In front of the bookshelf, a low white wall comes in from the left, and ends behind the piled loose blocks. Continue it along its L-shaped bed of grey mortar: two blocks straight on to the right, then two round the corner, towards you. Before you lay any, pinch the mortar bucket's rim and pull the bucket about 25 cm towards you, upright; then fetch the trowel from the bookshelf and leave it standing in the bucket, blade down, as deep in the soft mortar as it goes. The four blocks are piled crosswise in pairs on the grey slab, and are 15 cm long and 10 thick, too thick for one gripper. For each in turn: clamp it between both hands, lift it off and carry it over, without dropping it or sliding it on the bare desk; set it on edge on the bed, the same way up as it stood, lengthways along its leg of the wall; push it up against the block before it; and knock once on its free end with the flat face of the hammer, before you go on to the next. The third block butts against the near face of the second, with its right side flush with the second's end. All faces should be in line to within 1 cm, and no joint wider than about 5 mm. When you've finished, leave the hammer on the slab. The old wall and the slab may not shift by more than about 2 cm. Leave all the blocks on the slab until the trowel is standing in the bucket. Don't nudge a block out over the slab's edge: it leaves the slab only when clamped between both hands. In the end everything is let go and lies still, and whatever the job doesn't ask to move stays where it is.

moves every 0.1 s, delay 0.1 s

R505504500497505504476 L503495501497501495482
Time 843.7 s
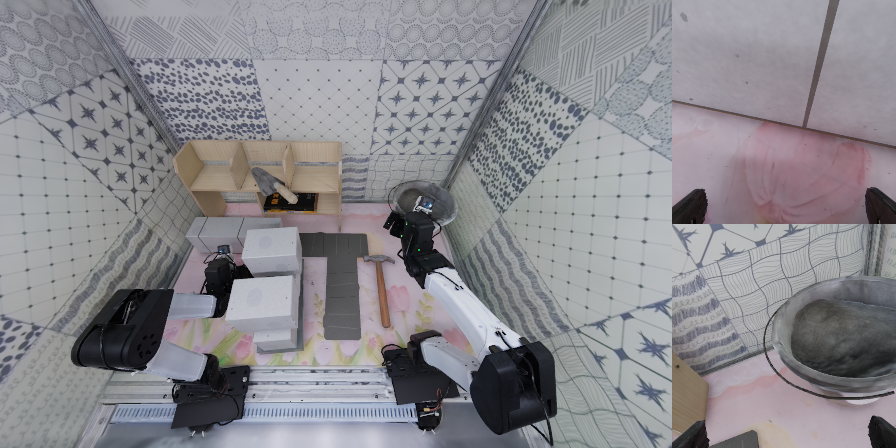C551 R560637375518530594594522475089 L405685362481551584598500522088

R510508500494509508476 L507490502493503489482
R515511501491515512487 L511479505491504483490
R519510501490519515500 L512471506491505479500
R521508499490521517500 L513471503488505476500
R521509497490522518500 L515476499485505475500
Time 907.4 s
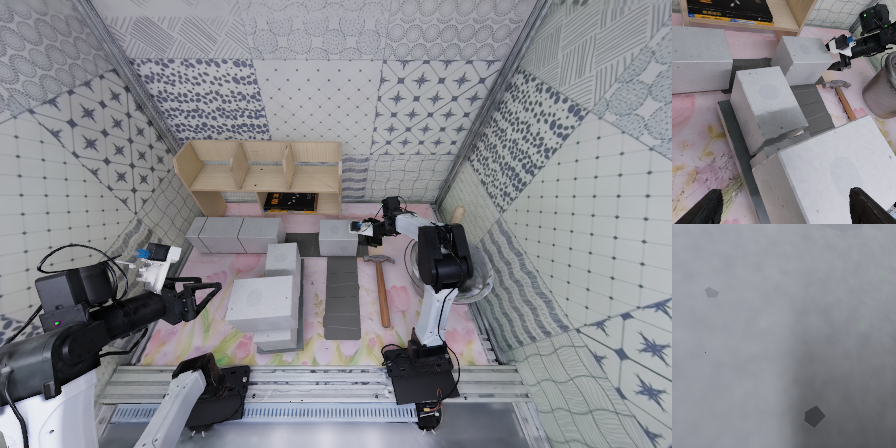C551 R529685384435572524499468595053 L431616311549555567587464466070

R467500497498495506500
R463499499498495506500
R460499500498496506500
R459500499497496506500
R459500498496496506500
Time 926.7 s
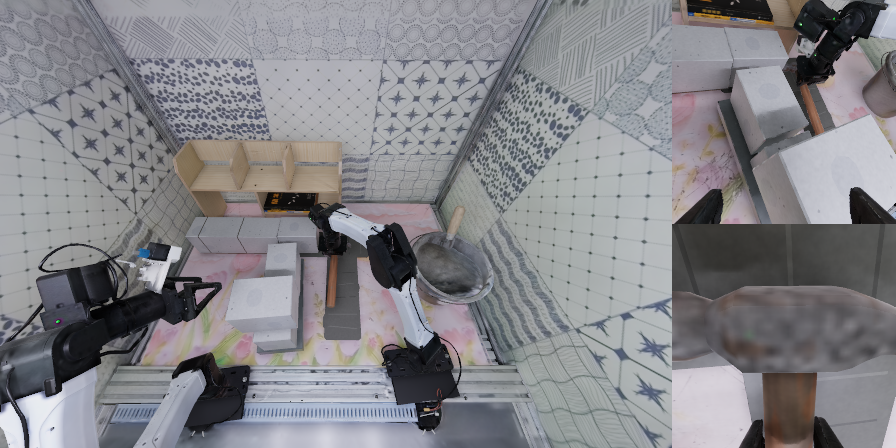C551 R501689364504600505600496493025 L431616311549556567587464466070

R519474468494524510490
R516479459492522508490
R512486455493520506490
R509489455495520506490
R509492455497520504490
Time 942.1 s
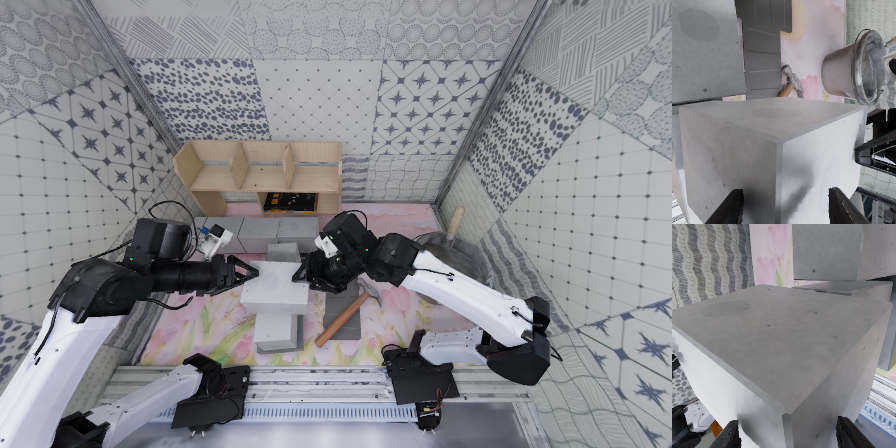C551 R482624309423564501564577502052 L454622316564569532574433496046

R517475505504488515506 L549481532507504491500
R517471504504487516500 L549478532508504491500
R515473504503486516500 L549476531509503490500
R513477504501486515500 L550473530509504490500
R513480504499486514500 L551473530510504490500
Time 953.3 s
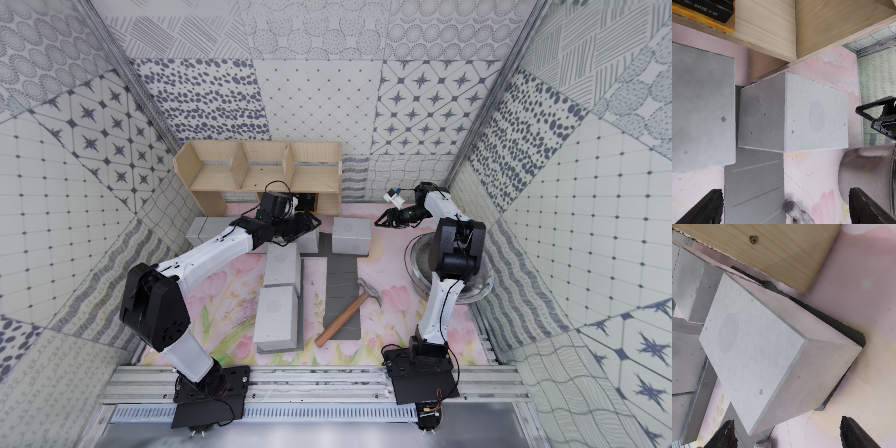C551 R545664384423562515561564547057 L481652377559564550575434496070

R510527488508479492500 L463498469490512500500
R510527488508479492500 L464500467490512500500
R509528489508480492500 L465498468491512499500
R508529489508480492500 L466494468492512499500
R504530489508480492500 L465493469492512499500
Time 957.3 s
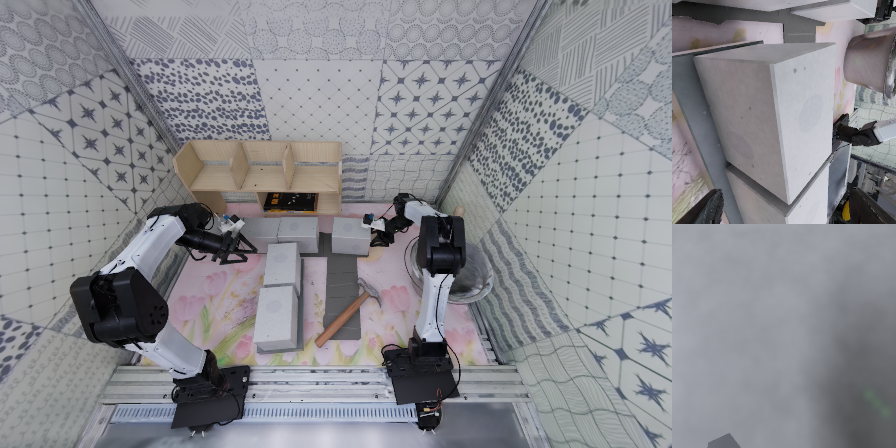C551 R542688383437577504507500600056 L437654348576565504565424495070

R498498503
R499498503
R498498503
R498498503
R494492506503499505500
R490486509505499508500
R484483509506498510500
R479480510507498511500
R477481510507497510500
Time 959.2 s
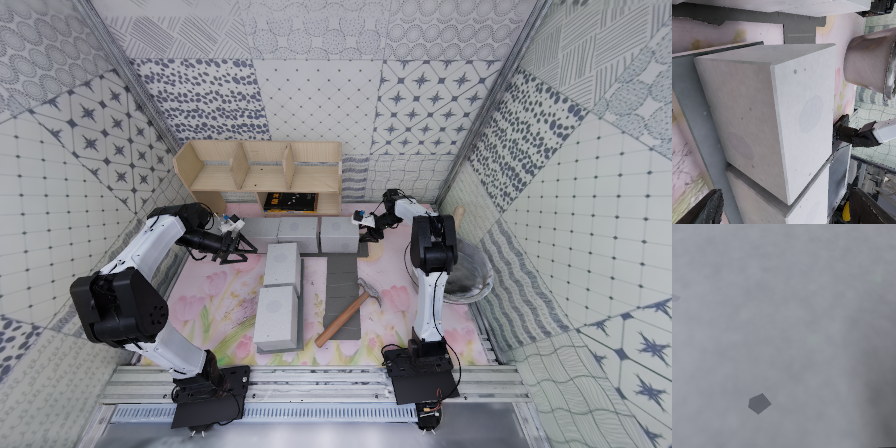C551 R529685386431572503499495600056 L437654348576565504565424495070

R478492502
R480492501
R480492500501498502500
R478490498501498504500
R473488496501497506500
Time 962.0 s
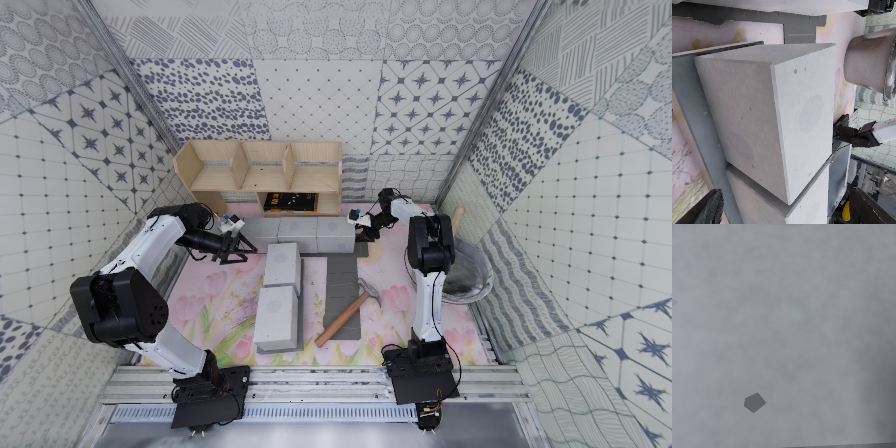C551 R526685386431572503501497600056 L437654348576565504565424495070

R480498468489499503500
R480498465488499503500
R480499463486499503500
R484498470489499501500
R487498477492499500500
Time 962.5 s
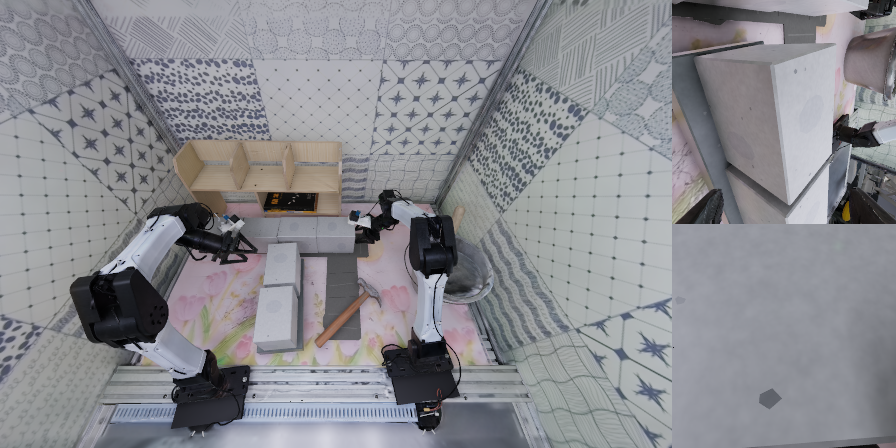C551 R526685385431572505504498600056 L437654348576565504565424495070

R490497481493499499500
R489497481494499499500
R491497483495499499500
R493497486496500498500
R495497488497500498500
R497497490498500497500
R499498492499501497500
R500497494499501496500
R499497493499501496500
R499497493499501496500
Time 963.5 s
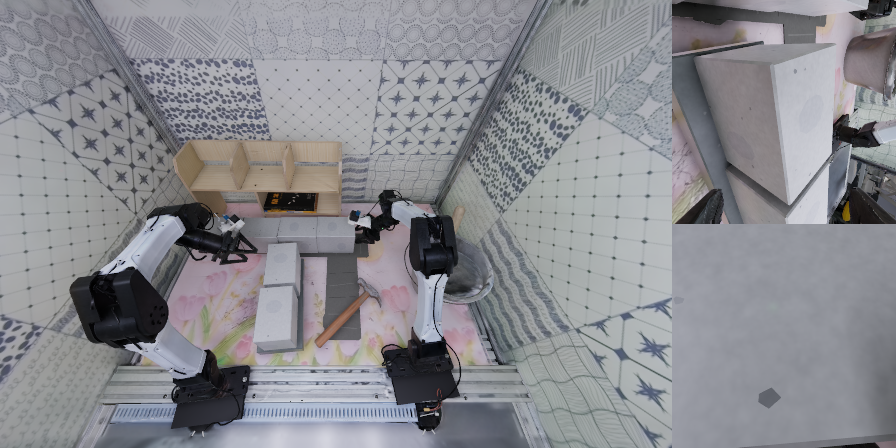C551 R526685385431572505505498600056 L437654348576565504565424495070

R499497493499501496500
R499497493499501496500
R499497493499501496500
R499497493499501496500
R499497493499501496500
R499497493499501496500
R502496496500501496500
R505495499502502496500
R507494502503502495500
R510493504504502495500
R515486501502502496500
R520479499501501498500
R520480499
R517480502503501498500
R516484504504502497500
R515485505504502497500
R514485507505502497500
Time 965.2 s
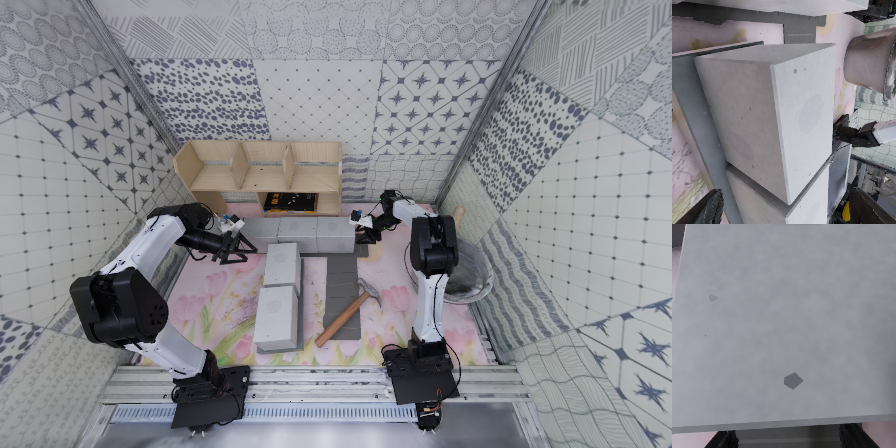C551 R527684382430572501504501600056 L437654348576565504565424495070

R514485507505502497500
R513487507505502497500
R509489505504502497500
R511497500501509495514
R514505495497516493514
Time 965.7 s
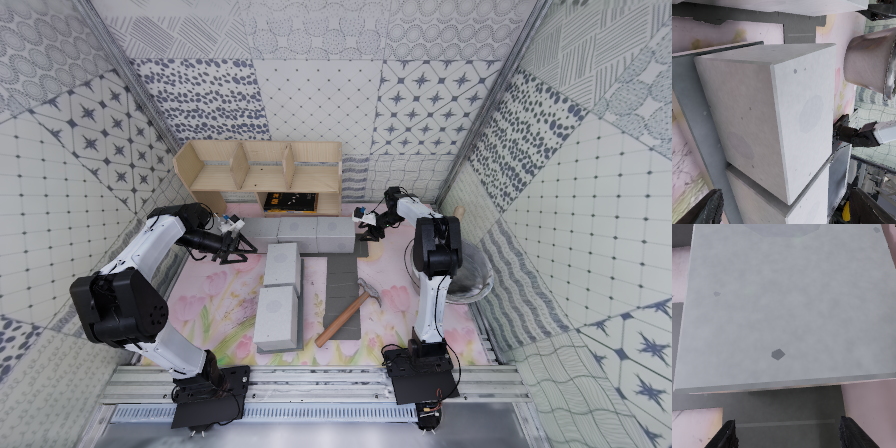C551 R530680384431572506505497600059 L437654348576565504565424495070

R517511489493523493508
R519513490491527493500
R519512491490528495500
R518511490490529496500
R516510487490530496500
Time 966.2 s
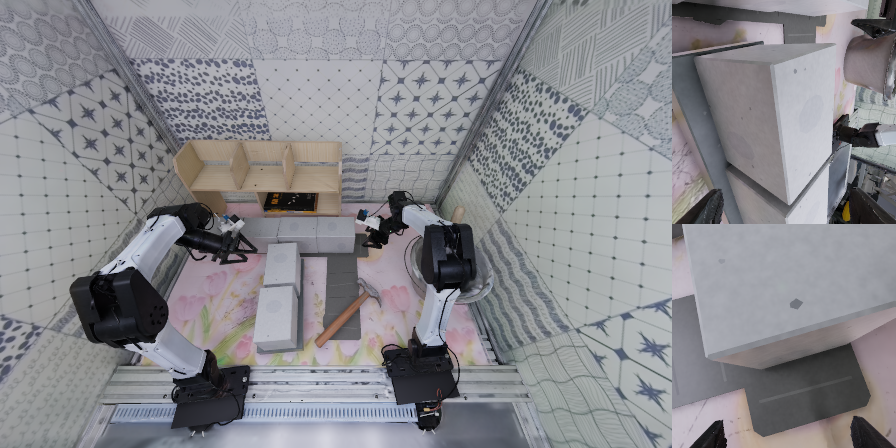C551 R535680377439578515529504596069 L437654348576565504565424495070

R514510485489530496500
R509508484490530497500
R505509484490530497500
R501510481490530497500
R498510480490530497500
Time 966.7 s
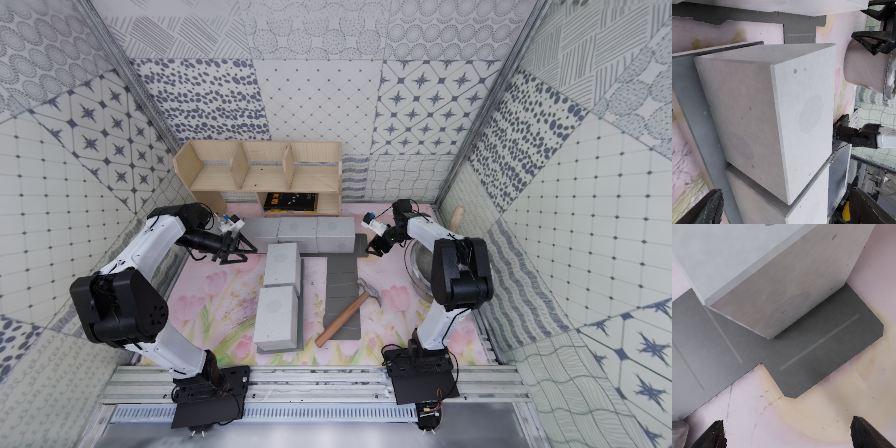C551 R538680369449583524559513580069 L437654348576565504565424495070

R497510480490530497500
R498510480490531497500
R499510480490531497500
R500511478490531497500
R501512476489531496500
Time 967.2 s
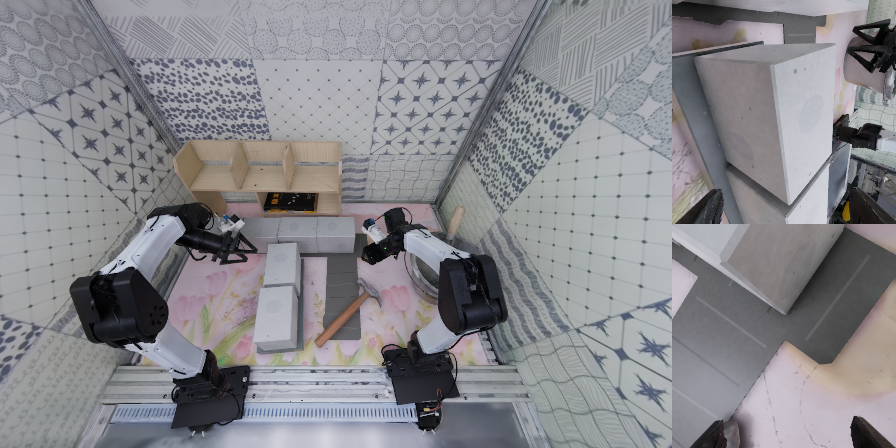C551 R535680359461588528581519556069 L437654348576565504565424495070

R501513473488531495500
R501512472488532495500
R502513471488533495500
R503512471488533494500
R503512472489534494500
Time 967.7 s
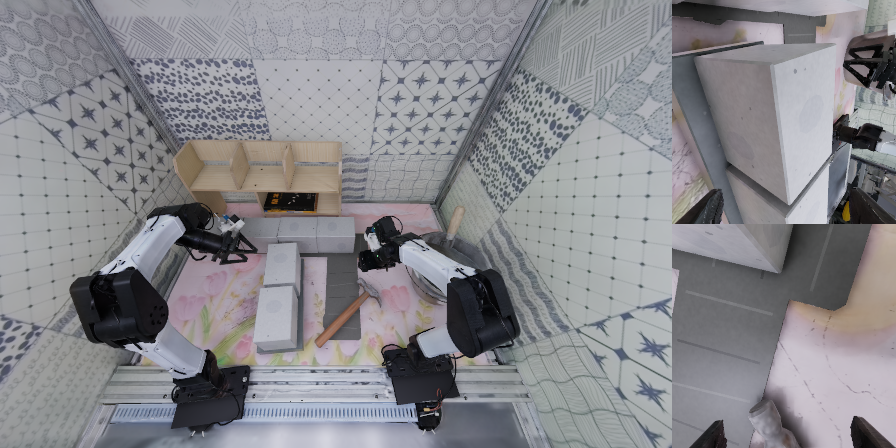C551 R532680349473592528595520525069 L437654348576565504565424495070

R502511473489533494500
R502511473490534494500
R501509476490534495500
R499507478491534495500
R499509478491533494500
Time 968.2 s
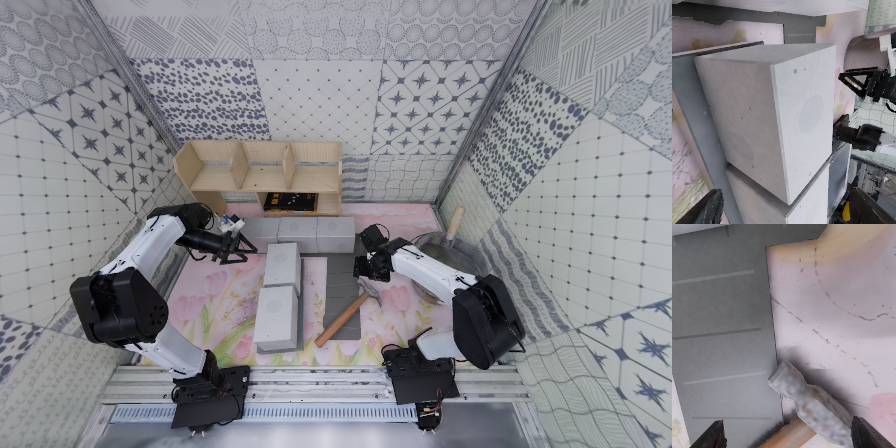C551 R528681340485596522598518489069 L437654348576565504565424495070

R499511478490532493500
R498510479491532493500
R499511478490532492500
R497510476490532493500
R496509474489532494500
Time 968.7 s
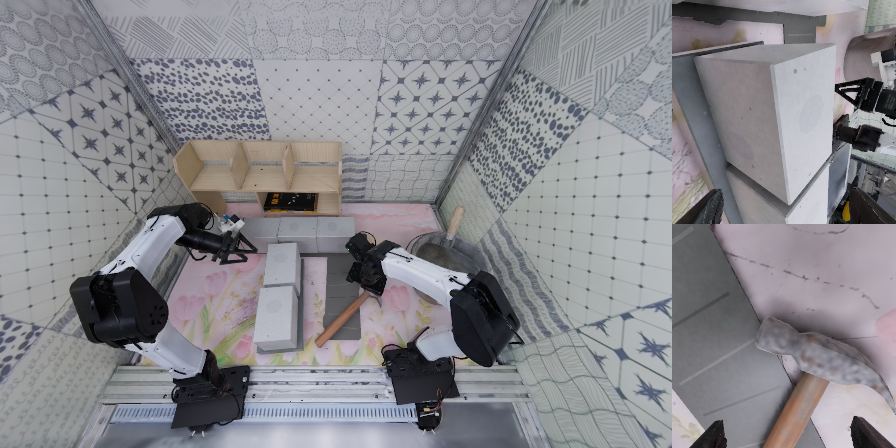C551 R524682331495599513589510456069 L437654348576565504565424495070

R494509475490528495500
R491510476490524496500
R493514482492518497500
R495518488494512497500
R497520496498508498500
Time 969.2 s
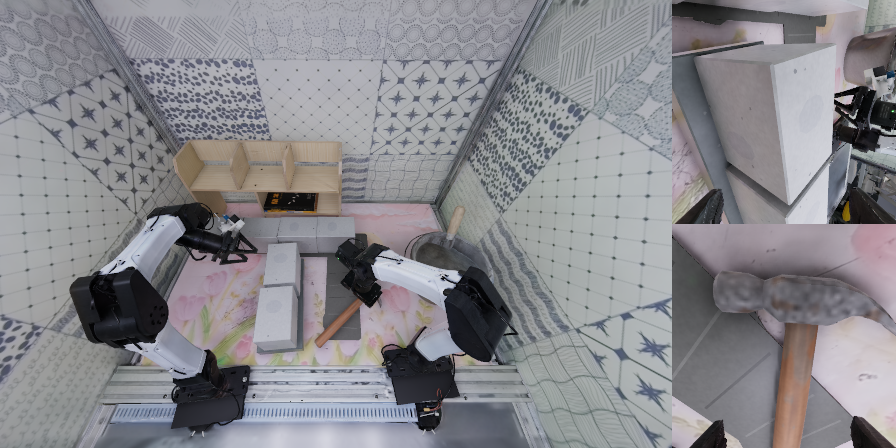C551 R520683325498600504575504434069 L437654348576565504565424495070

R498522500500505498500
R499527501501504499500
R499529502501503499500
R500526502500502498500
R501524501500502497500
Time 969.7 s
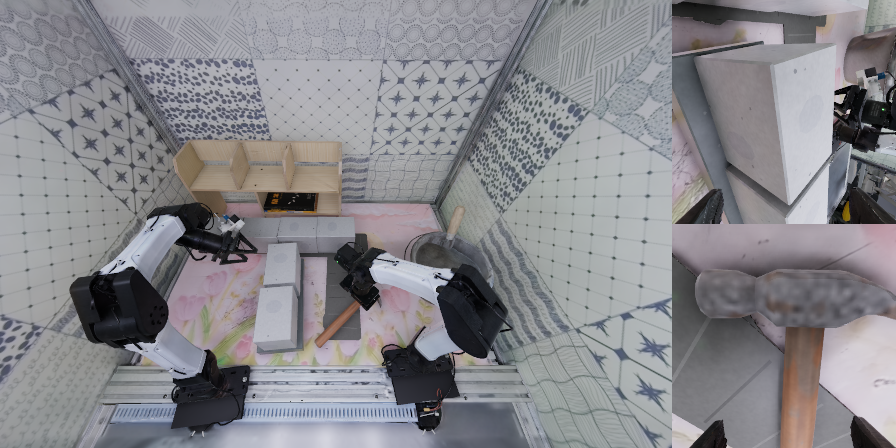C551 R519688325497600504572505431069 L437654348576565504565424495070

R503522499499502497500
R506523497499502496500
R507522496498502495500
R507522496498502495500
R507519496498502496500
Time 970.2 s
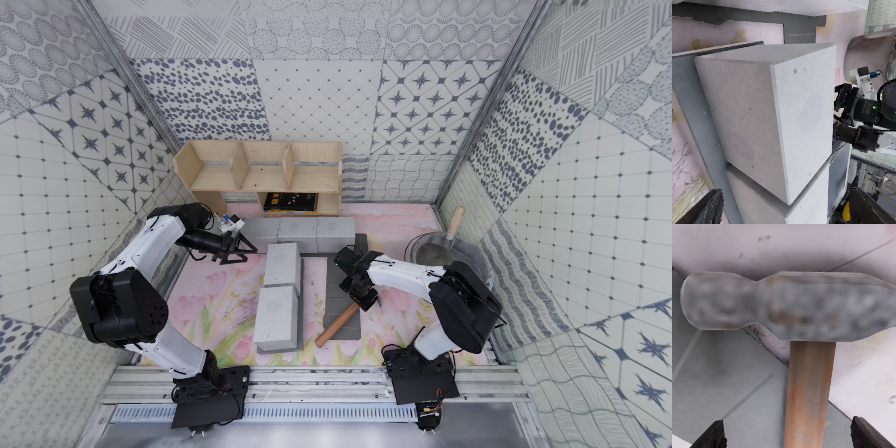C551 R519692325497600504572505430069 L437654348576565504565424495070

R508518495498502495500
R509517494498502495500
R508515495498502495500
R508515495498502495500
R507514496498502495500
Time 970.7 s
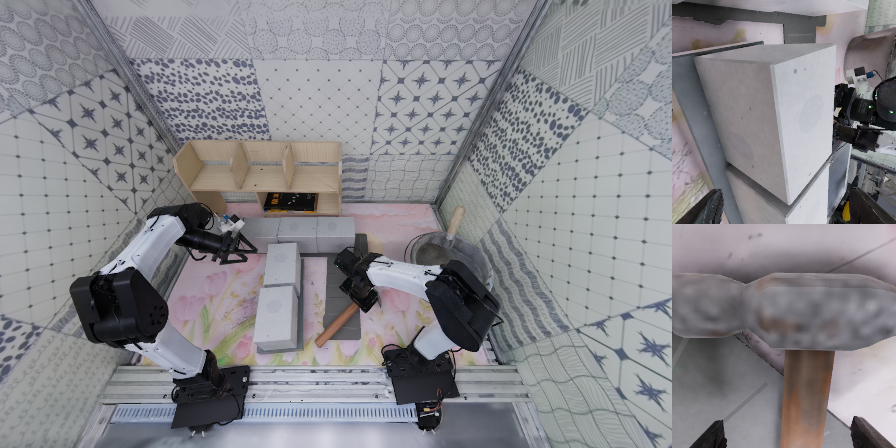C551 R519694325497600504572505430069 L437654348576565504565424495070

R507513496498502495500
R507513496498502495500
R507512496498502495500
R507511496499501496500
R505506498500501497500
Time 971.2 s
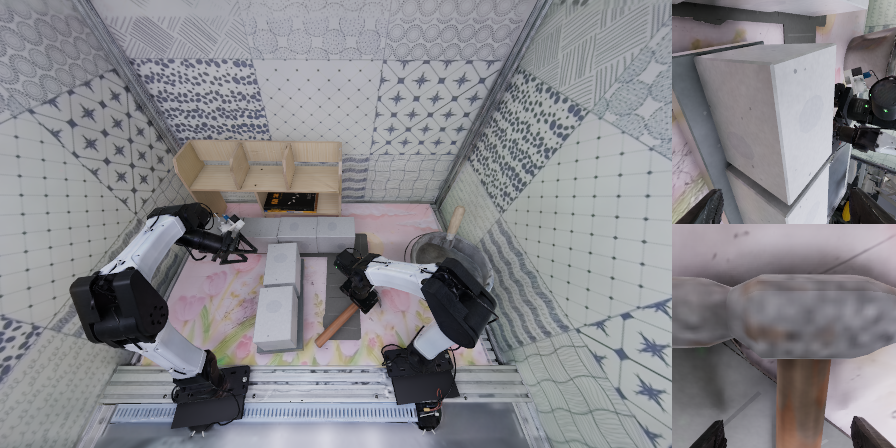C551 R520696324499600502571502429069 L437654348576565504565424495070

R503502501
R501500502
hold
hold
hold
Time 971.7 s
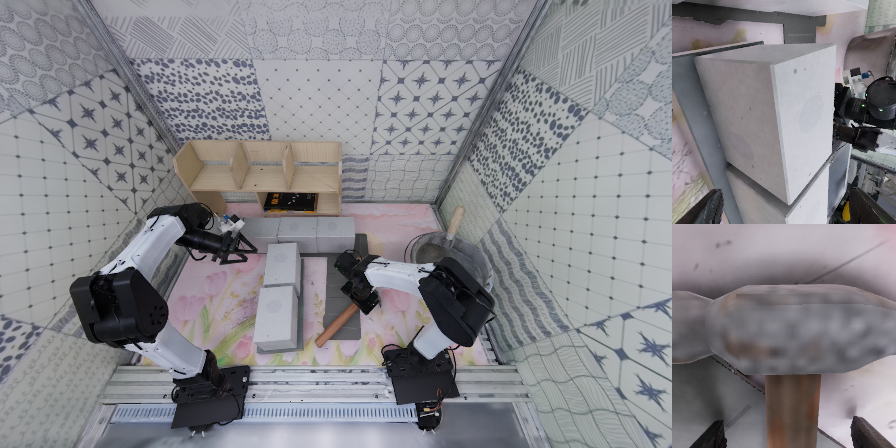C551 R521697324501600502570501429069 L437654348576565504565424495070

hold
R499499500500499500460
R498499500501499501460
R498498500501500501460
R498497500501500501470
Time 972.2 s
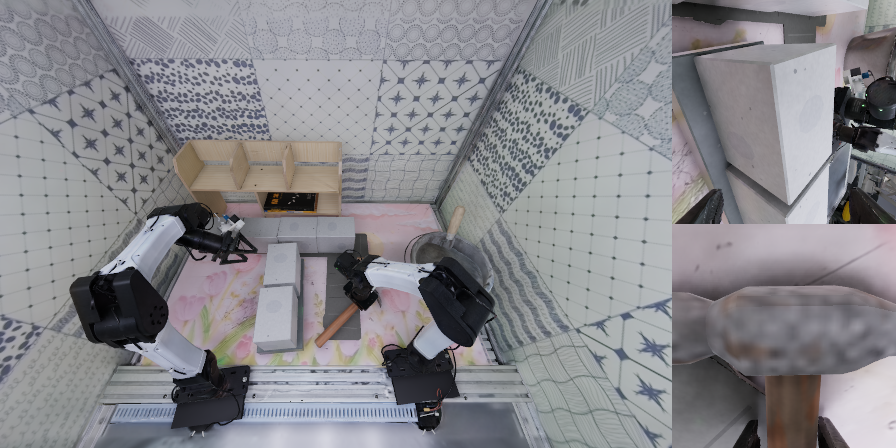C551 R521697324501600502570501429028 L437654348576565504565424495070

R499495498501500501475
R501493496500501500475
R500485498501501500476
R499476499
R498466505501497503490
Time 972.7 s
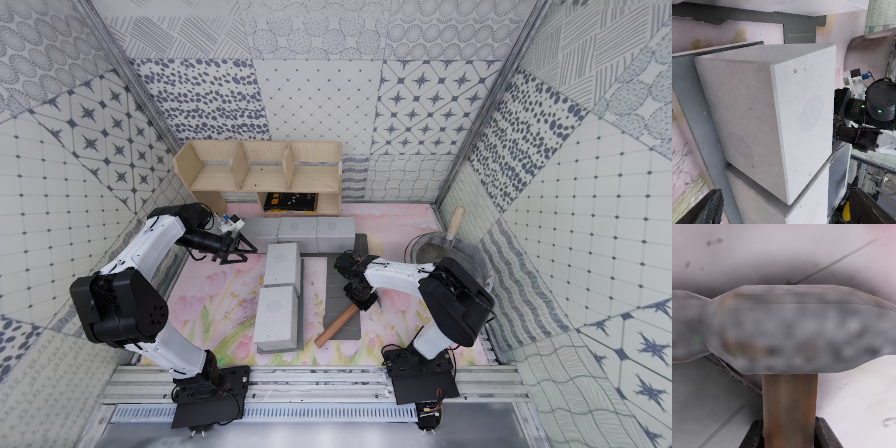C551 R522697323503600501570499429025 L437654348576565504565424495070

R496456513503494506490
R500459522502489506490
R507466527499486504490
R514472530497484502490
R516474532497482501490
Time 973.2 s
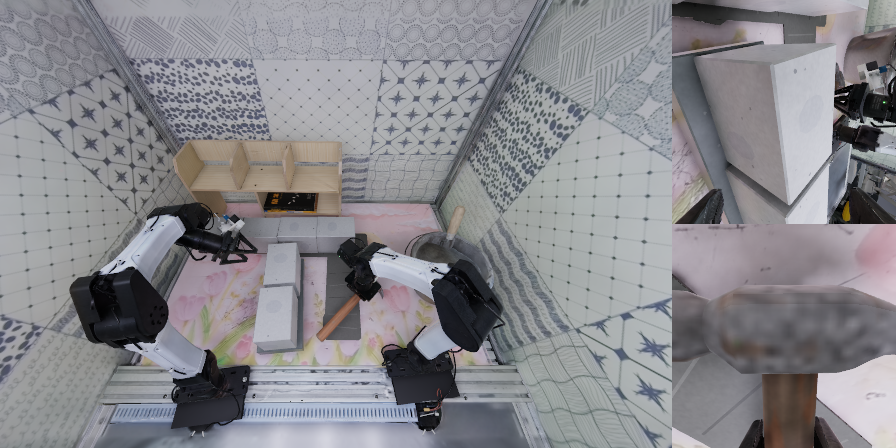C551 R523687329500600501574501433025 L437654348576565504565424495070

R515476534497480502490
R514476536499479503490
R515478537499479504490
R516481537500478504490
R517484537500479503490
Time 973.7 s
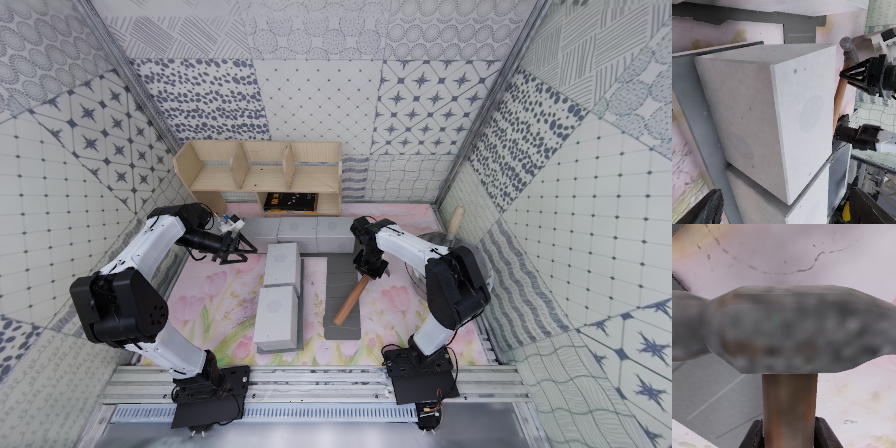C551 R530681342499600497585499447025 L437654348576565504565424495070

R517485538501479502490
R516488540503479500490
R515491541505480499490
R511491531506484499490
R509493530507486500490
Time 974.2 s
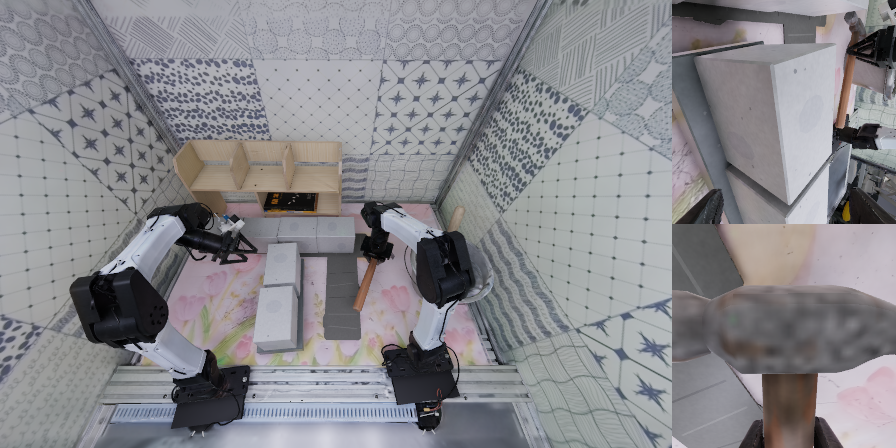C551 R537681355500600495594498465025 L437654348576565504565424495070

R507492529507487501490
R505492533508488501490
R504492532508489501490
R503491528508491502490
R502491525507493502490
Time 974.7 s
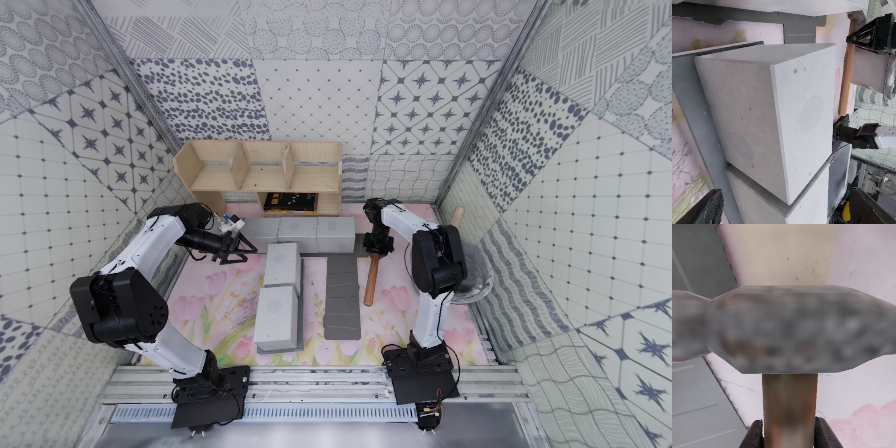C551 R540683361502600496597497478025 L437654348576565504565424495070

R503490524507495502490
R502490524507496502490
R502490523507497502490
R502490523507497502490
R502489522507497502490
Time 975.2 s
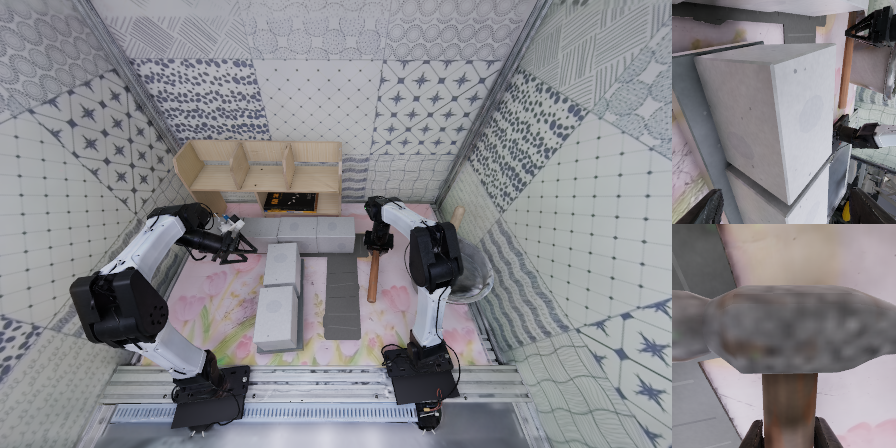C551 R541685365501600496598498482025 L437654348576565504565424495070

R501488519507498502490
R500487517507498502490
R500487515507499502490
R500486515507499502490
R500487515506499502490
